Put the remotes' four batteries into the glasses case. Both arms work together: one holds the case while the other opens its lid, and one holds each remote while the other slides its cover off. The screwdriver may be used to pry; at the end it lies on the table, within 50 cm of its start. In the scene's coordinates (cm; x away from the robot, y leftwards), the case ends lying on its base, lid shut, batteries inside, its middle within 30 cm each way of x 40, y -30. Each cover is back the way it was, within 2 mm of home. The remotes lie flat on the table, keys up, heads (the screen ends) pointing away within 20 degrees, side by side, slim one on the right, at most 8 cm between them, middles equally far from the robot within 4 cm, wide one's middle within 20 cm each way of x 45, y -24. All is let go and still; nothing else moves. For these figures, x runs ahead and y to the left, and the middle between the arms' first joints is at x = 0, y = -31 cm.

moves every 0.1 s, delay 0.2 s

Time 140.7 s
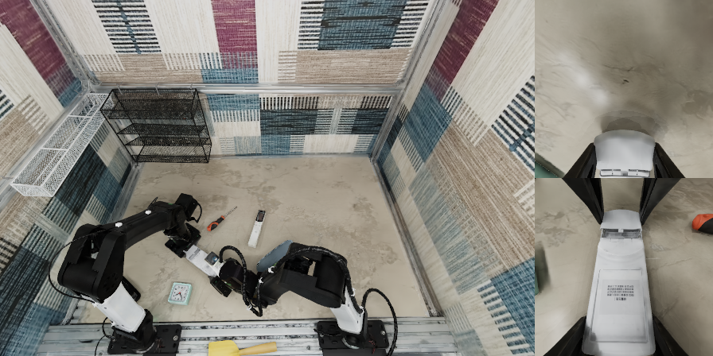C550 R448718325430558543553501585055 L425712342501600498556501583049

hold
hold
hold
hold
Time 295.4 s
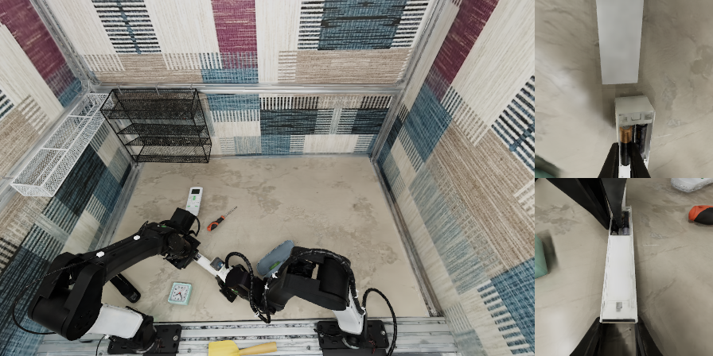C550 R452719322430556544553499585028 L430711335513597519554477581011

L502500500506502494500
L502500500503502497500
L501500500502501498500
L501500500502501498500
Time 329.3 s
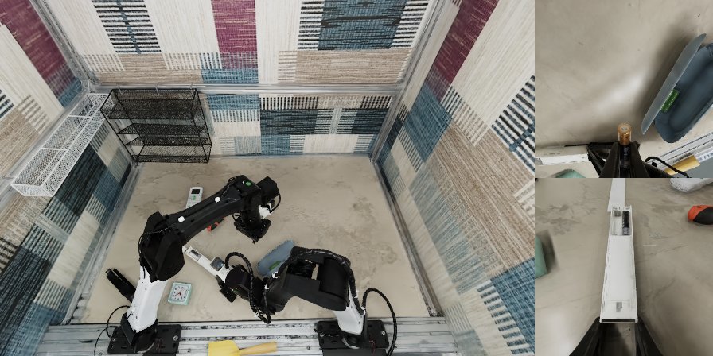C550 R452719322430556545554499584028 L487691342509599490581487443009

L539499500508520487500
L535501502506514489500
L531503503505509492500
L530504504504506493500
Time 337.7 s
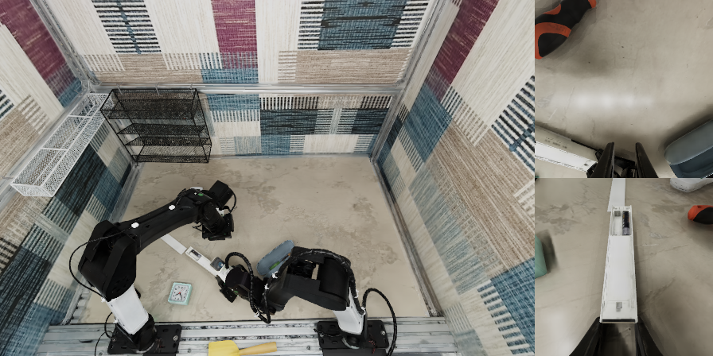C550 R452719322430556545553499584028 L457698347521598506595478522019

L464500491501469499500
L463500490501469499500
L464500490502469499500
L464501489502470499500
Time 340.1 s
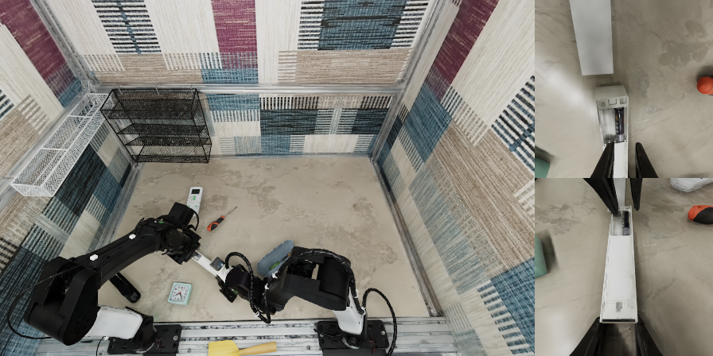C550 R452719322430556545553499584028 L432705338515597519555476580019

hold
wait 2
L500504500500500499500
L500506500501501498500
L500508500502501498500
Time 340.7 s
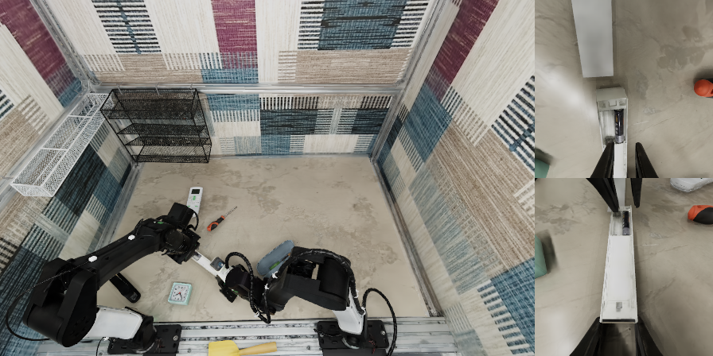C550 R452719322430556545553499584028 L432705338514597520554476581019

L502508501503501497500
L504506503504502497500
L504505504504502496500
L505502504503502497500
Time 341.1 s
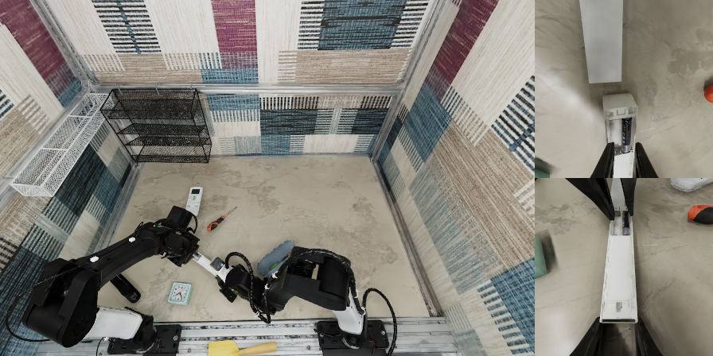C550 R452719322430556545553499585028 L430709337514597521553475581019

L505500504502502497500
L505499503502503498500
L505499502501503498500
L504499500500503498500
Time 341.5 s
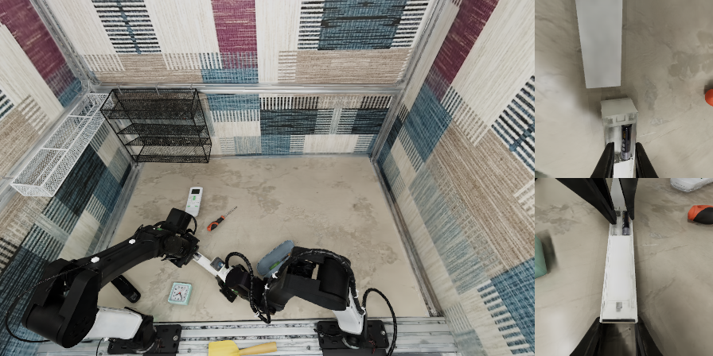C550 R452719322430556545553499585028 L430710338516596523552472581019

L504499500500503498500
L503499500
L502499500
hold
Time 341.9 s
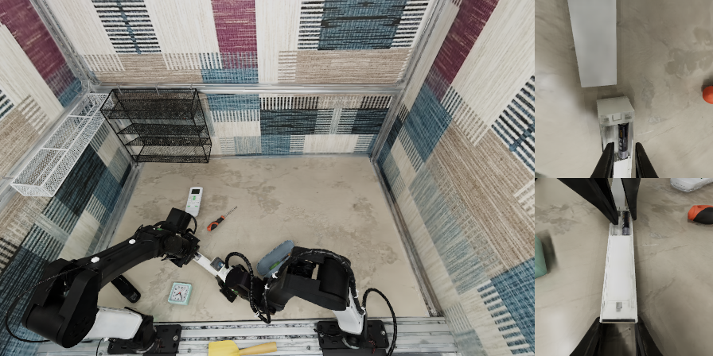C550 R452719322430556545553499585028 L431709338517596523553471579019

L501503501
L501506501
L500506501
L500509500
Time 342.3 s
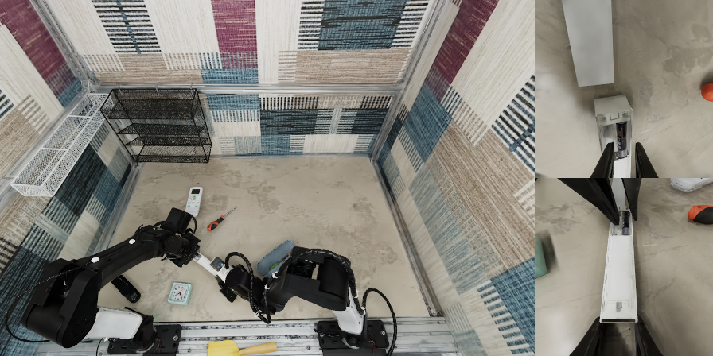C550 R452719322430556545553499585028 L432709339518595524554470579019

L500511500
L499511499
L499509499
L499506499
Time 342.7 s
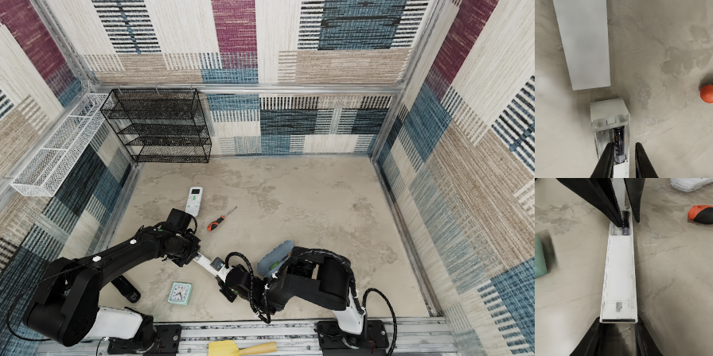C550 R452719322430556545553499585028 L432711339518595524554470579019

L499505499
L499505498
L499505498
L499504498
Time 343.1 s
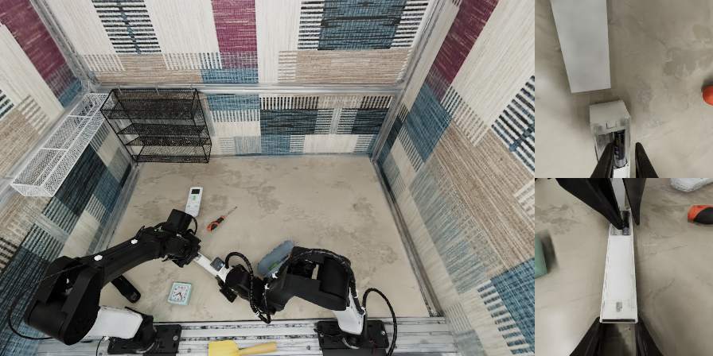C550 R452719322430556545553499585028 L432711339518595525554469578019

L499503499
hold
hold
hold
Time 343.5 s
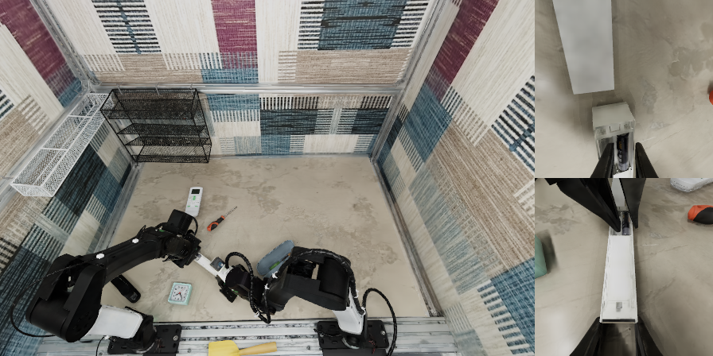C550 R452719322430556545553499585028 L432712339518596523554470579019

L500501499
hold
L500501499500499500487
L500501499500499500487
L500501499500499500492
L499502497
L499502497
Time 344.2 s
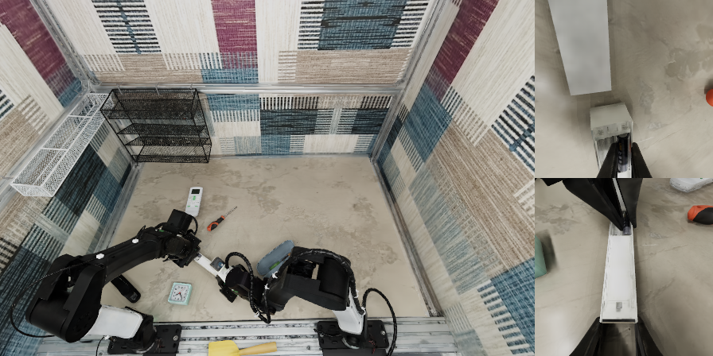C550 R452719322430556545553499584028 L432712339518595524554470578012

L499502497
L499502497
L499502497
L499502497
L499502497
L499502497
L499502497
L499502497
L499502497
L499502497
L499502497
L499502497
L499502497
L500501497494500504490
L500501498489500507490
L499500498484500511490
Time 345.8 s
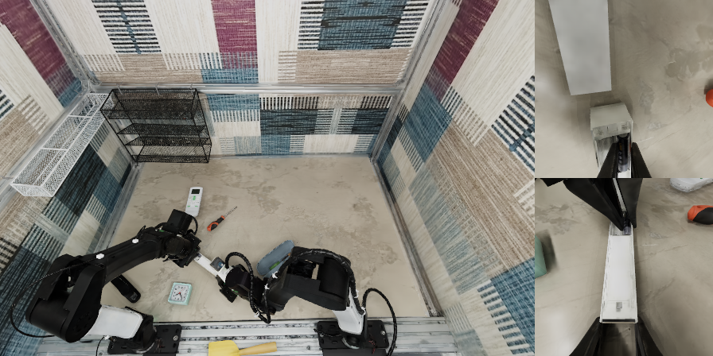C550 R452719322430556545554499584028 L432712339518595524554470579012

L498500498482499512490
L497500496482499513504
L497500496483499513500
L497499496483499513500
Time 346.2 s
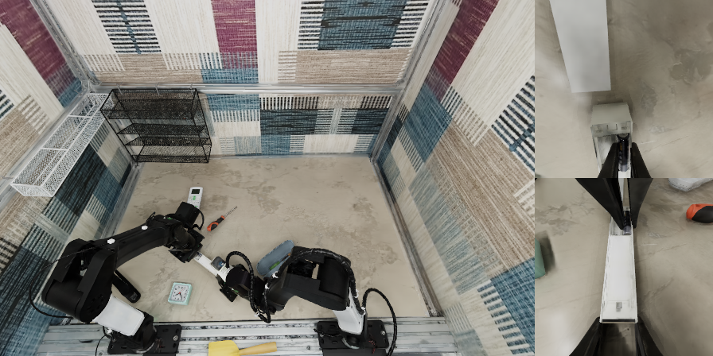C550 R453719322430556545554500584028 L432712340509599508556489582011

L497499496483499513500
L497499496483499513500
L497498497484499513500
L497498497484499513500
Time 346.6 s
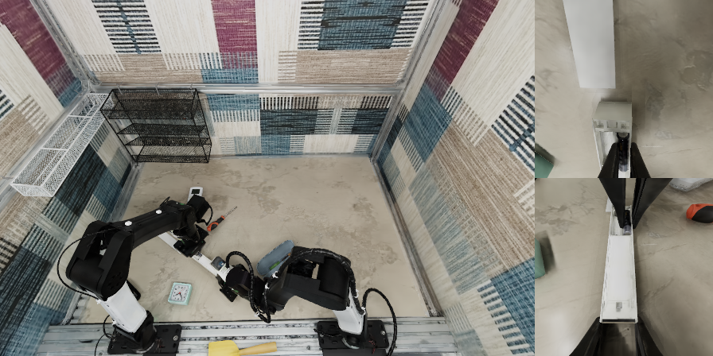C550 R453719322430556545554500584028 L432712340498599490557510582011

L497498497483499514500
L497498497483499514490
L498498498484500514490
L498498498489500510490
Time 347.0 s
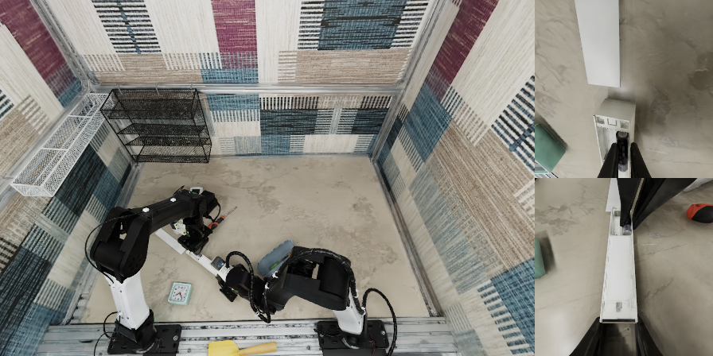C550 R453719322430556545554500584028 L432712341486595473554530578011

L498498498494500507490
L498498499498500504490
L498498499498500504490
L498498499498500504490
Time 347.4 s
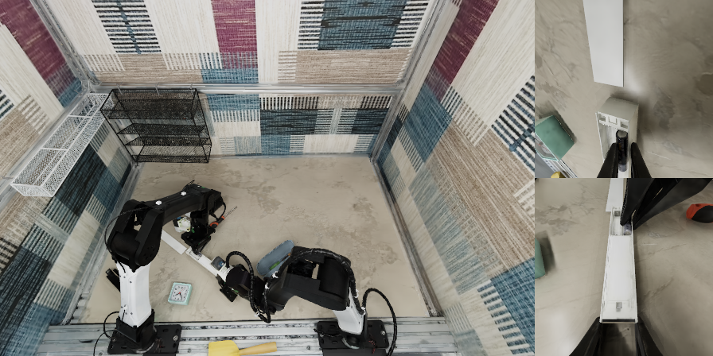C550 R453719322430556545554500584028 L433712341481592466553539576012

L498498499498500504490
L498498499499500503490
L498498499
L498498499
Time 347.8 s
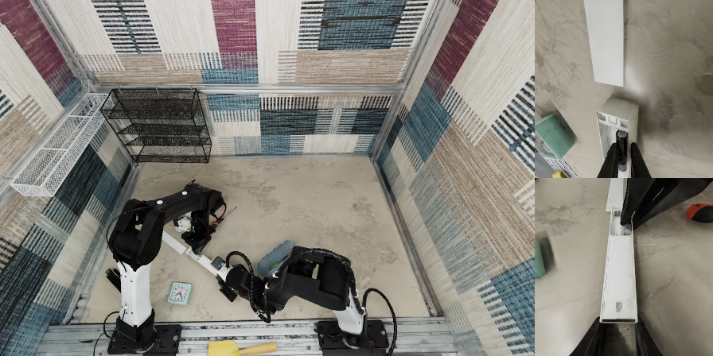C550 R453719322430556545554500584028 L433712341480591465552540575012

L498499499
L498499499501499502514
L499499500502500501505
hold
R500501500497502502490 L500500500500500498495
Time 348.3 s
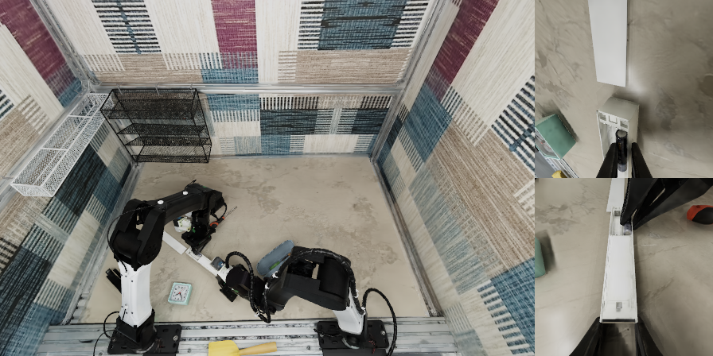C550 R453718322430556545552497585028 L432712341477591465550542576018

R500501500497502502490 L501501501505500494500
R500501500497502502490 L501501501509501491500
R500501500497502502490 L503500501514501488500
R500501500497502501490 L504496503516501487500
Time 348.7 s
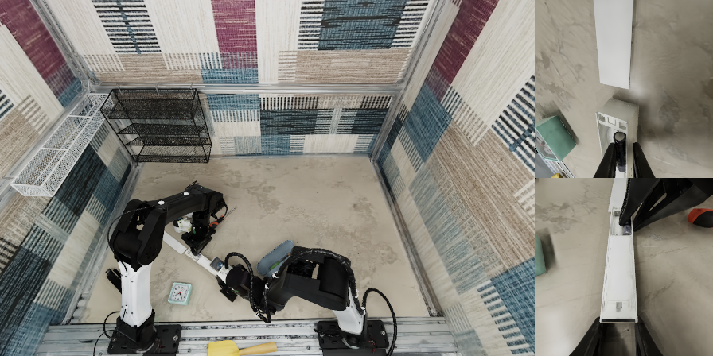C550 R452718322430556544552497585028 L432713340479593469551538577016

R500501500498502501490 L504496504515501486500
R500501500498502501490 L505496504515501486500
L505496504515501486500
L505496505515502486500
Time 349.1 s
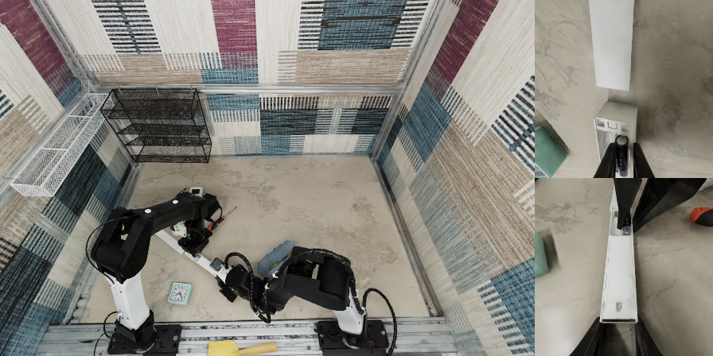C550 R452719322430556544552499585028 L431713339488598483554521582016

R501500502 L505496505515502486500
R501500502 L505496505516502486500
R501500502 L505495505516502486500
R501500502 L505495505516503486500
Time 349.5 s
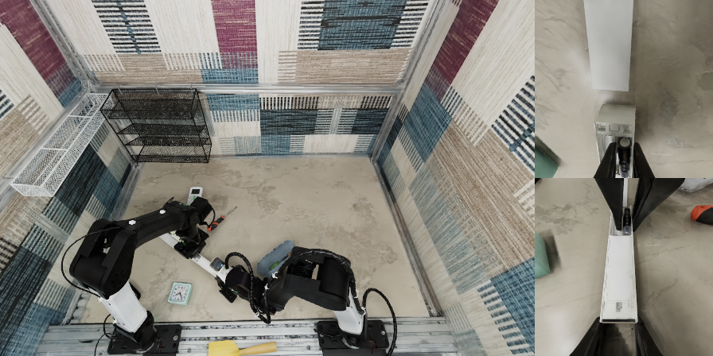C550 R452719322430556544553500585028 L431713339497600496555505584015

R501500502 L505494505515503487500
R501500502 L505494505516503487500
R501500503 L505493505516503487500
R501500503 L505493505516503487500
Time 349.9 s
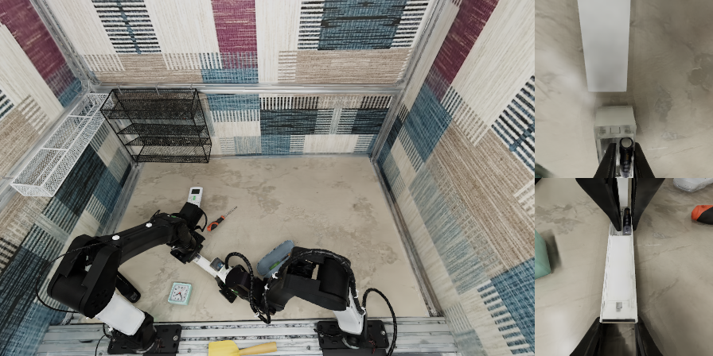C550 R452719321430556543552500585028 L431713338507599511554487583015

R501500502 L505493505516503488500
L505493505516503488500
L505493505516504488500
L505494504516504488500
